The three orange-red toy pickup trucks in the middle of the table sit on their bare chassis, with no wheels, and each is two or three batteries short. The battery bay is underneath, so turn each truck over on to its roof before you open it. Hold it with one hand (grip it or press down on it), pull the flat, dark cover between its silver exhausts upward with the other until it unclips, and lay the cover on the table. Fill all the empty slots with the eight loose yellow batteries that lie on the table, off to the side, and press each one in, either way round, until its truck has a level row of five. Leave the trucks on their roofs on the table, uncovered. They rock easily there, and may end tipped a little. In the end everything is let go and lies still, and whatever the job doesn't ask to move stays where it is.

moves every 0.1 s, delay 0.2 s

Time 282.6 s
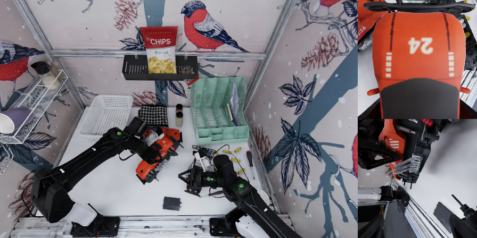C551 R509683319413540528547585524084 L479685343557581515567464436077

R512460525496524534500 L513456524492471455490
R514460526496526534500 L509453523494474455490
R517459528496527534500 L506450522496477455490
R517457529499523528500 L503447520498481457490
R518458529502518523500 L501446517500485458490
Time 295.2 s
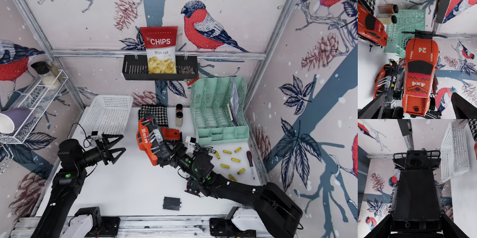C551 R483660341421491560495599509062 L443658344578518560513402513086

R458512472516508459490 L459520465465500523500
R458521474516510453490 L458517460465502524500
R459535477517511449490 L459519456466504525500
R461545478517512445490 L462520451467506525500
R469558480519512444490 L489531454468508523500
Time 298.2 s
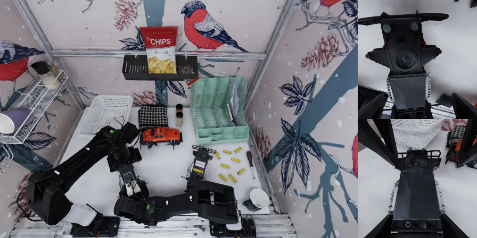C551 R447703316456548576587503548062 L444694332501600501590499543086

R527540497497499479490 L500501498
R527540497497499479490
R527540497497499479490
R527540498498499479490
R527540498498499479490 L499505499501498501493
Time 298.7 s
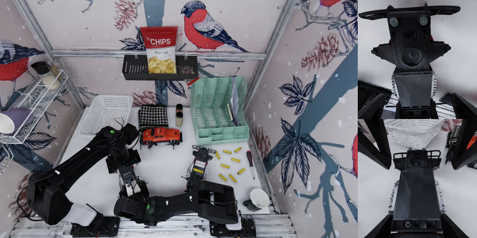C551 R447703316456548576587503548062 L443694331499600498590501543086

R527540498498499479490 L498510497501496503493
R527540497497499479490 L497516497501495503495
R527540497497499479490 L498516499502496502500
R527540497497499479490 L500513503504497500500
R527540498497499479490 L501508505505498499500
R528540498498499479490 L503502507505499498500
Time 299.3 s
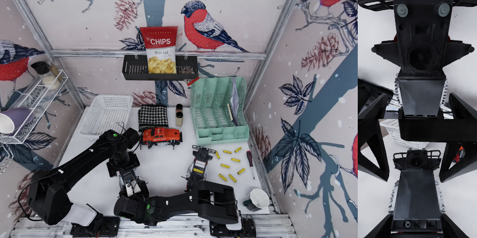C551 R447703316456548576587503548062 L441700328495600495589507546080

R528540498498499479490 L503499507505499498500
R528540498498499479490 L503497506504499498500
R527540498497499479490 L502497505504499499500
R527540498497499479490 L502497504504500499500
R527540498497499479490 L502497504504500499500
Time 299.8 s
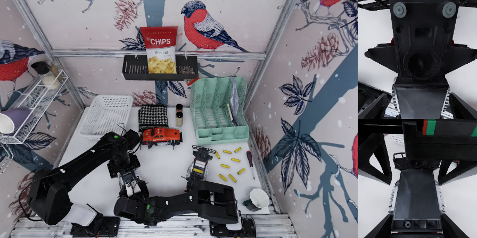C551 R447703316456548576587503548062 L441702328495600496588506547080

R527540498497499479490 L502497503503500499500
R528540498498499479490 L501497502
R528540498498499479490 L500498501
R528540498498499479490
R528540498497499479490
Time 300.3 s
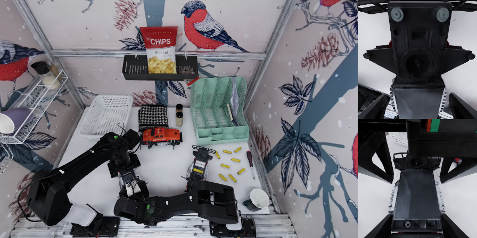C551 R447703316456548576587503549062 L441702329496600499588504547080

R527540498497499479490
R528540498497499479490
R528540498498500479490 L500500499500500500477
R528540498498500479490 L500499499500500500477
R528540498498500479490 L500500499500500500487
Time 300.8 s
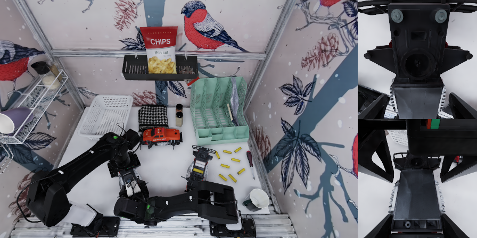C551 R447703316456548576587503549062 L441701329496600499588504547069

R527540498497499479490
R527540498497499479490 L500505499
R527540498497499479490 L500508499
R528540498497499479490 L500507500500500500483
R528540498497499479490 L500507500500500500483
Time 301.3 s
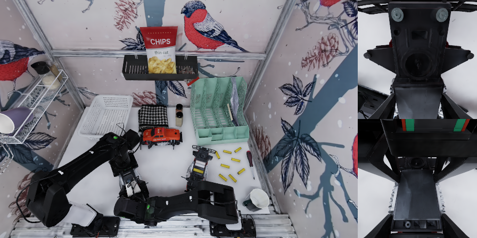C551 R447703316456548576587503549062 L441702329496600499588504547057

R528540498497499479490 L500507500499500500460
R528540498498500479490 L500506500499500500460
R528539498498500479490 L500503500500500498460
R528539499498500479490 L501500500501500495490
R528539499497500479490 L501499500503501492490
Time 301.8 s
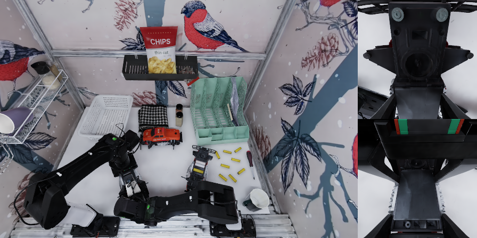C551 R447703316456548576587503549062 L441702329497600501588502547054

R528539499497500479490 L502497500504501489490
R528539498497500479490 L503496500505501487490
R528539498497500479490 L503495500505501487490
R528539499497500479490 L504491501503502491490
R528539499497500479490 L504487501500502494490
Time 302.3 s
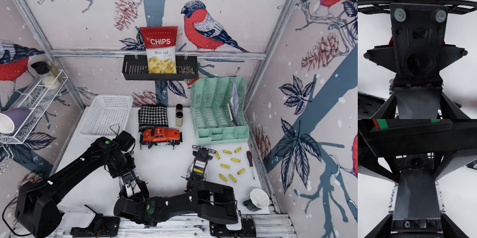C551 R447703315456548576587502549062 L441701329506600507588491547054

R528539499497500479490 L504485501499502496490
R528539498497500480490 L503483502499502497490
R528539498497500479490 L503487501499502498490
R528539498497500480490 L502492501
R528539499497500480490 L502495501
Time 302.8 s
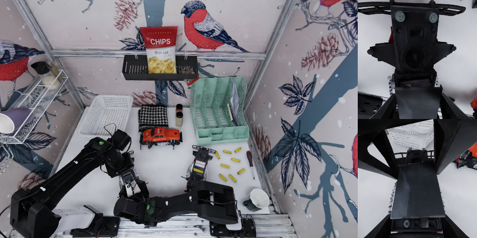C551 R447703315456548576587502549062 L442696329512599510587485547054

R528539499497500480490 L503496502
R528539499497500479490 L503496503
R528539498497500479490 L503496503500502498490
R528539498497500479490 L503497503
R528539499497500480490 L502499501
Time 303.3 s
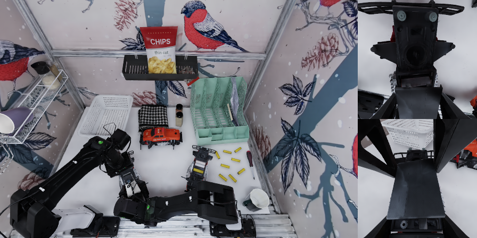C551 R447703315456548576587502549062 L442695329512599509587485547054

R528539499497500479490
R528539499497500479490
R528539498497500480490
R528539498497500480490
R521525499498500485505 L495490504500502501490
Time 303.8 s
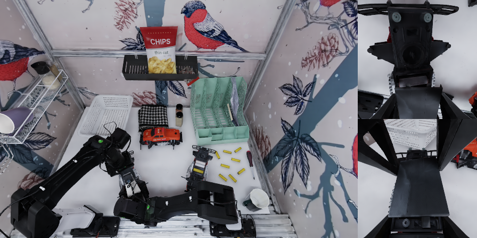C551 R447703315456548576587502549062 L442695329513599509588485546054

R514512500499500490500 L491481507500504502490
R508503500499500495500 L464482504501510504490
R501494501500500500500 L438489495500515507490
R501493501500500499526 L419507484498519509490
R502494500499500499526 L417518477497524510490
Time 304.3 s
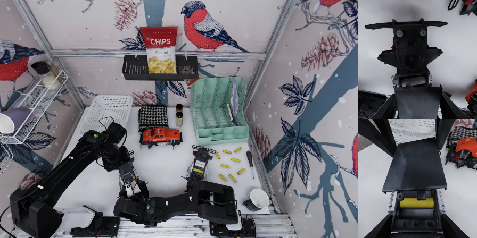C551 R447703315456548576587502549062 L433690333512599510589485544054

R502491501500500499516 L431543475496529509490
R503487502 L444560480495532509490
R505476500 L466571490497532507490
R506465498 L479572501500529506490
R506450495 L488564509502524505490
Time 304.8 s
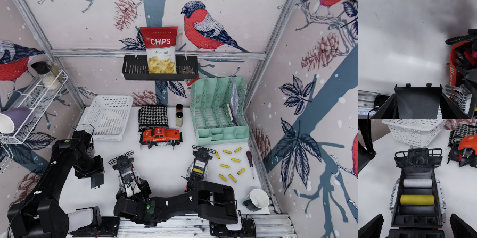C551 R447704315456550575586502550086 L406706323506600499597495525054

R506435493501502503500 L492555513504519504490
R523437503495501511500 L494538514505514504490
R542448516489500518500 L495527512505510504490
R563461528482499525500 L497515509505506503490
R569467536478498532500 L498509505503504502490
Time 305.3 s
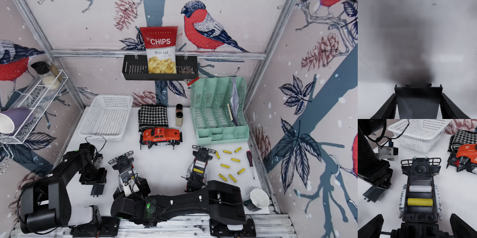C551 R449692312453551572585505552086 L404725323504600495600497503054

R565465534475496537500 L499506501502502502490
R559462529474493541500 L500506498
R555460524474490542500 L501506497
R554463521474488542500 L501505496
R554466517475486541500 L501505496499501501514
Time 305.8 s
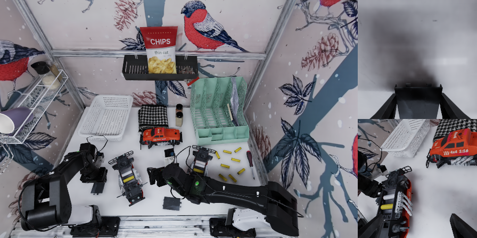C551 R483682331434548559574554540086 L403727326502600499600498500054

R552468513475483541500 L500505498500500500513
R551468510475481541500 L500503499500500500516
R551465508476480542500 L500500500500500500505
R545466504480480539500 L501493500
R541468502482480536500 L500487500
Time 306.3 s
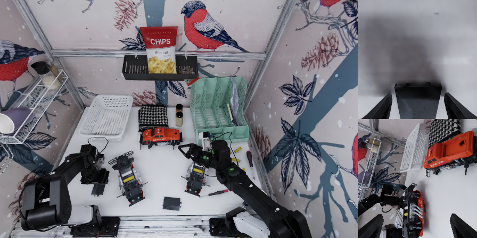C551 R512675348416526547537592515086 L403728325501600499600499499069

R528471495489482528500 L500465500501503499500
R518472493494485520500 L500445502503507498500
R507475488500488511500 L505424505508518494500
R502477490503492506500 L510416503508526491500
R501483492503496502500 L529423509507533487506
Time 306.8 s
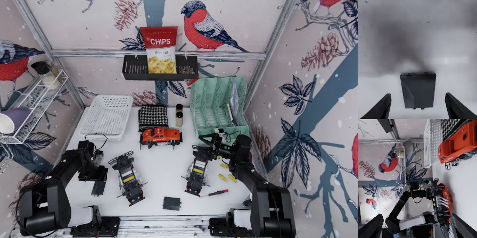C551 R526671352405502531502600497086 L402715329501600504600499492069

R501489495 L546433517506538485506
R502492497 L562453528506539484507
R503492499 L570467537506539484500
R503492499 L572481544508537484506
R502493499 L572486550510536483500
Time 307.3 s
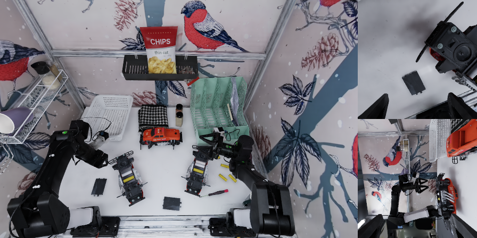C551 R525668351404500527500600499086 L414691339515598513588492454077

R500495500 L572490555513536483506
L573492560515536482500
L574495562516536482500
L575497562517537482500
R500499502 L575499561517538482500
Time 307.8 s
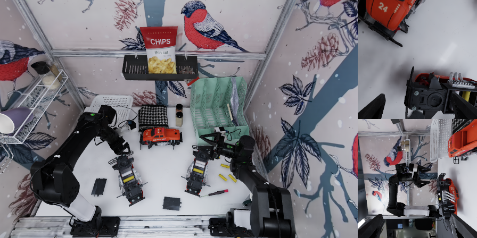C551 R526667350404500528500600499086 L444690361539592508551486415085

R500498502 L575500559516538481500
L568500552513531484500
L562500544509523487500
L546498526504514491500
L533496514500508493500
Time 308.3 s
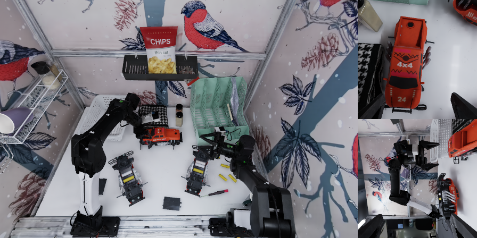C551 R526666350404500528500600500086 L471694386555583504511498401085

L517496501497504495500
L509496497497502496500
L505498495497502496500
L505498496497501496500
L505498496497501496500
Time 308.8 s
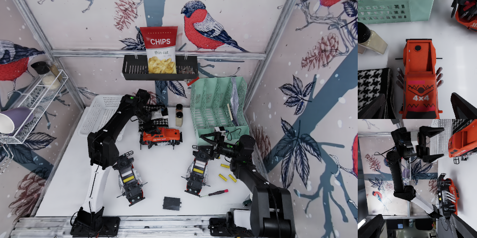C551 R526666350404500528500600500086 L479693390558582503504500400085

L505498497498501496500
L504498498498501497500
L503499499
L502500500
hold
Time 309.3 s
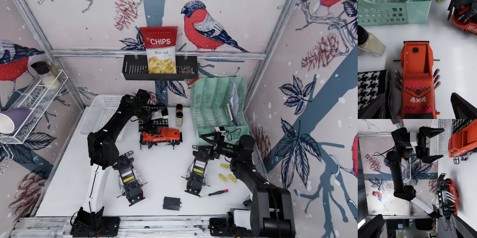C551 R526666350404500528500600500086 L480693389560580501504499400085

hold
hold
hold
hold
hold
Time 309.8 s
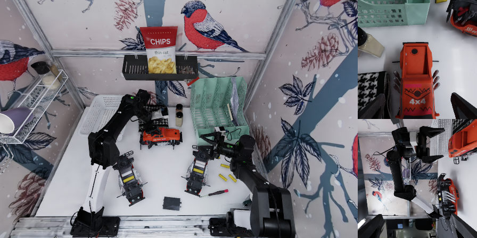C551 R526666350404500528500600500086 L480693389560580500503498400085

hold
L497506500500500502500
L494511500500500503500
L494526500500499509500
L493540500499499516500
L494543502501499517500
L496543503502499516500
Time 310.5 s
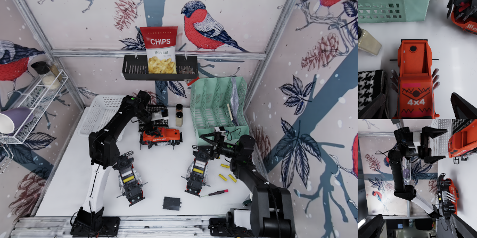C551 R526666350404500528500600500086 L478698389556583498504495400085

L496536502501499512500
L495528504502499508500
L495517505502498505500
L496511503502498504500
L497505503502498503500
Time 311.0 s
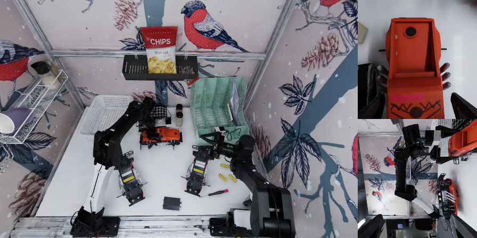C551 R526666350404500528500600500086 L479709388546589498503496400085

L496504502501498502500
L496502501
L496502501
L498501500
L498499501
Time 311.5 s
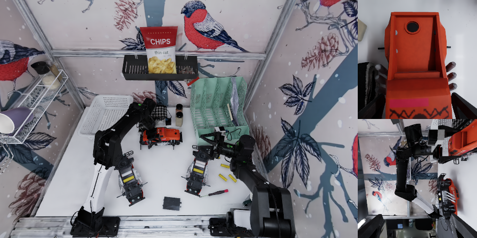C551 R526666350404500528500600500086 L478711389545589498503496400085

L499498500
L499496501
L500496500
L500495500
L500496500
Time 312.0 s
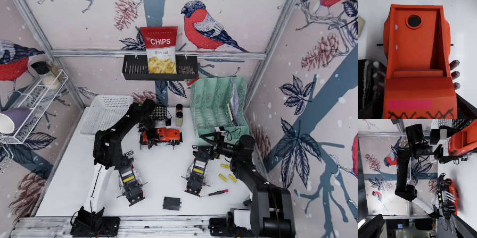C551 R526666350404500528500600500086 L477712389544590499505497400085

L500495500
L501495500
L501495500
L500495500
L500495500
L501496501
L501497500
L500498500
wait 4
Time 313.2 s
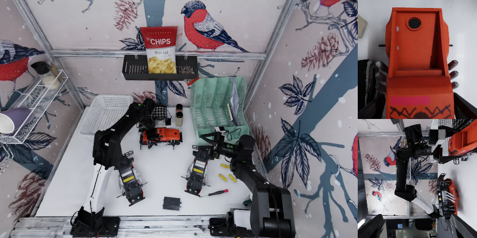C551 R526666350404500528500600500086 L477711389544590500505497400085

L500501500500501500460
L501501500500501500460
L501500500500500500460
L501500501500500500460
L502496502501500499460
L503492502502501498490
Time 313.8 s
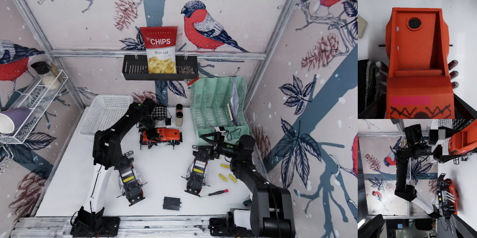C551 R526666350404500528500600500086 L477711389544590500505497400079

L507482501505501497490
L511472500507500495490
L514458496510500492490
L516447491512500490490
L516440489516502486490
L515439490518503483490
L512446491521505481490
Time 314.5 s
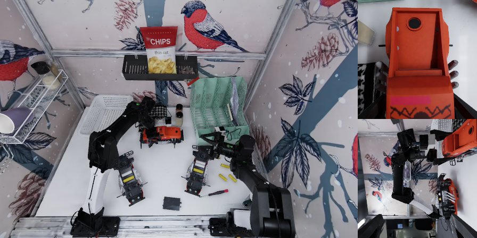C551 R526666350404500528500600500086 L479702386547588506504504400079

L511450493523508479490
L510458492527511479490
L510461492531514479490
L507464491536516480490
L507464490540517480490
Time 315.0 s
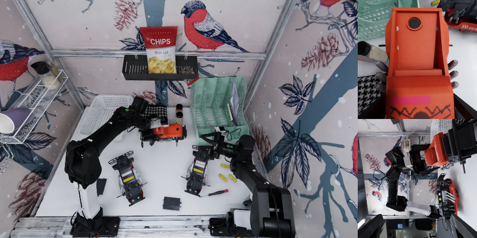C551 R526666350404500528500600500086 L480687377562576519500523403079

L506465485544518481490
L505465481546518481490
L503464477547518482490
L500461475549517483490
R499500499 L498460473550516485490
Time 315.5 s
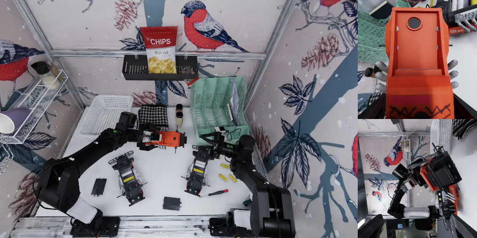C551 R526666350404500528500600500086 L478684364579553530491559420079

R497500499 L497459471550515486490
R494501497 L502459470550514487490
R491500497 L507460470550513489490
R488501496 L516463472546512490490
R487501495 L523464473543511490490
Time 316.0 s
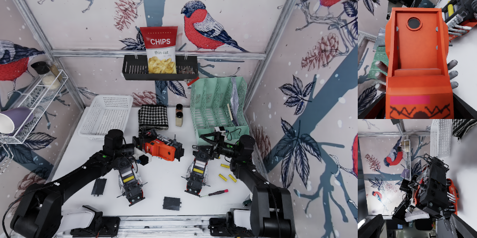C551 R525666350404500528500600500086 L476679351589529535491587452079

R490501495 L524467479536509491490
R492501495 L519470486530505491490
R489502493 L510473496522501493490
R485503491 L504479502516498494490
R481504490 L500485505511497495490
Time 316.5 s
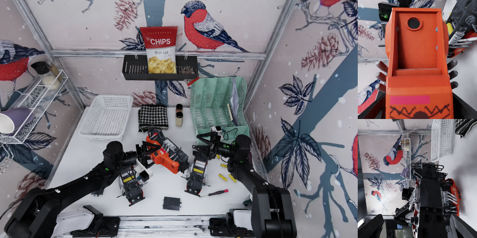C551 R521666350404500527500600501086 L484673340595509528494599488079

R481505491 L499488505509497496490
R482505493 L500490504508498497490
R484506493498503500500 L500490504507498497490
R488505494498503500500 L500491504506499497490
R492505495498503500500 L500493503505499497490
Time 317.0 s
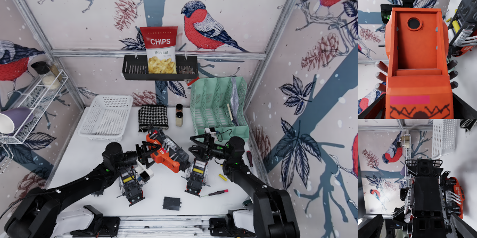C551 R514666347403499526500600501086 L484671340595507530495600493079

R496504497 L500495502504499498490
R498504497 L500497501
R499504496 L500498501
R499504496
R499504495
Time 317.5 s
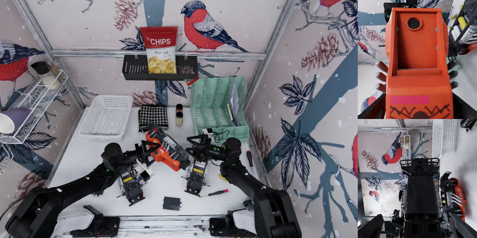C551 R511666347404499528500600501086 L484668341595502531498600499079

R500503496
R500502498
hold
hold
hold
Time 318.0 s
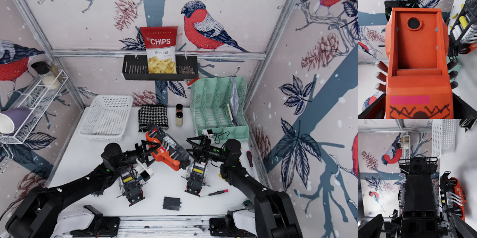C551 R511667346404500528500600501086 L484668341595502531498600499079

R495501497
R491501495500499500500
R484501493501499501500
R481501493
R481501495
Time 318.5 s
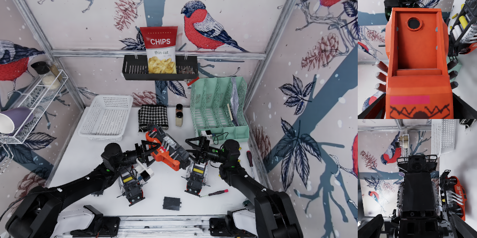C551 R508667344404500527500600500086 L484668341595502531498600499079

R483499498503502501500
R489498501503503501500
R493499503503503501500
R497499504502503501500
R499499504502502501500
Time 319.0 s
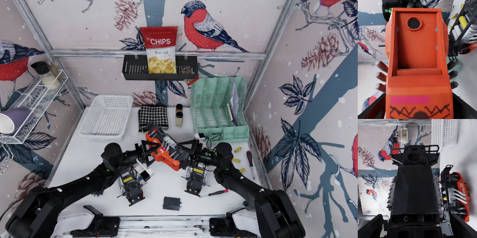C551 R501669341403500526500600500086 L484669341595502531498600499079

R500499504
R500499503
R500499503
R500499503
R500499502
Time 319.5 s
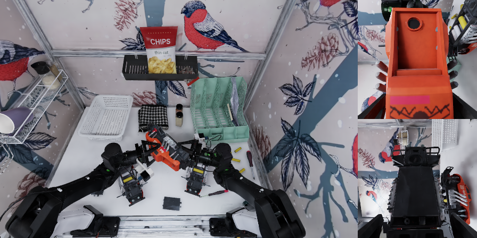C551 R501668341404500528500600500086 L484669341595503531498600498079

hold
hold
hold
hold
hold
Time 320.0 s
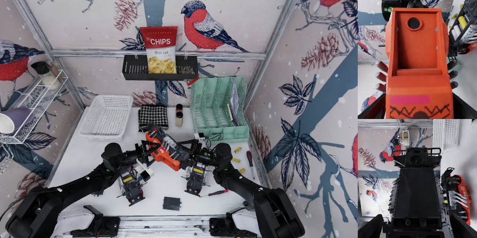C551 R501668342404499528499600502086 L484669341595503531498600498079

R500501501500500500460
R500501501500500500460
R500500501500500500460
R500500500500500500460
R500495500502500501460 L500505499498501501514
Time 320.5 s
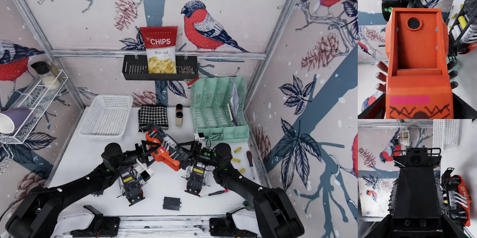C551 R501668342404499527499600502062 L484669341595503531498600498079

R500490500504500502460 L500510499496501502509
R500486500506500502490 L500515499494500503508
R501480500508501503490 L500521499491500504500
R501480500508501503490 L489520496491500504500
R501480500508500503490 L477519492492500503500
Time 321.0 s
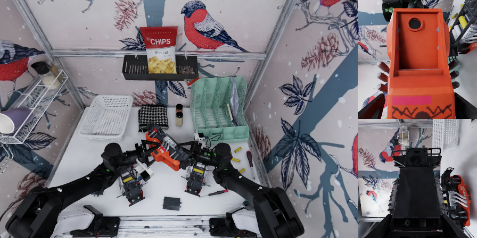C551 R501669342404499528499600501062 L484669341595502531498600499086

R499479499508502502490 L457515484493500502500
R497477498508504500490 L442510477494501501500
R491472497509510496490 L449505478483501500500
R486467496510514492490 L463504481471502498500
R480463499512519484490 L471505485456501497500
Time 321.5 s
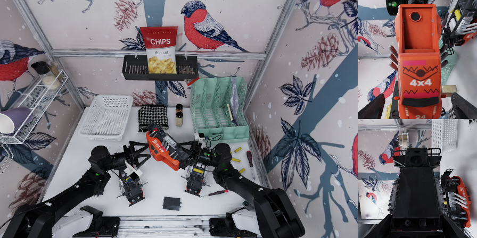C551 R500669342405500530500600500062 L469667340593501537499600500086

R479463504512524478490 L469501489447498495500
R480471507512526470490 L464497492443494494500
R483481508511527464490 L464499490440493493500
R488496510512526460490 L470503495437492493500
R490508511514525457490 L475503498436492493500
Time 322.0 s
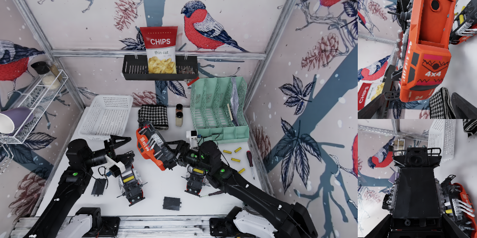C551 R487657337413516546522597508062 L454658339590511543504594467086

R498524511516522454490 L490507507436490492500
R505528510518518454490 L501511511437488493500
R513525511521515455490 L512514514439484494500
R515519512523512457490 L518509517442481496500
R514514511525509459490 L520514521443477499500
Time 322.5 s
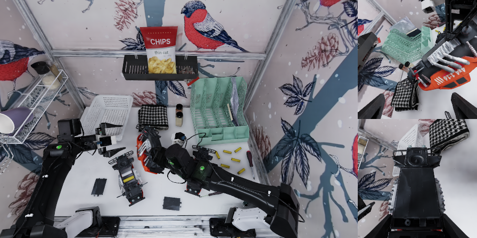C551 R479668337442550564572569511062 L447652348585533541516558420086

R512511510526507459490 L520520523444473501500
R511509510526506463490 L521529518445471504500
R510509509524505467490 L520535513447469505500
R509508509519504479490 L519541506449467507500
R508511508514504489490 L516545502451466509500
